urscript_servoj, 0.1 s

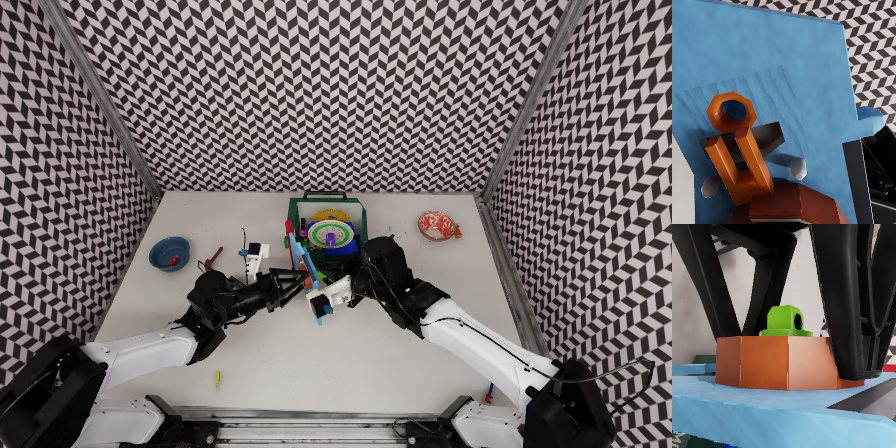R joints 36 72 49 -4 -19 -84, 286 -27 226, 48 76 -44, 46 21 86, 20. L joints -33 77 26 50 33 -75, 268 22 225, 41 -91 0, -22 -10 97, 48. Camera -109 -52 870, 64 0 -77, 0 -100 0
servoj([0.6294, 1.2534, 0.8582, -0.0785, -0.3342, -1.4662]) # right
rq_move(201) # right
servoj([-0.5798, 1.3430, 0.4617, 0.8813, 0.5727, -1.3121]) # left
rq_move(124) # left

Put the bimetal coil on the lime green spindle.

rq_move(255) # right
servoj([-0.5798, 1.3457, 0.4618, 0.8852, 0.5728, -1.3121]) # left
rq_move(239) # left
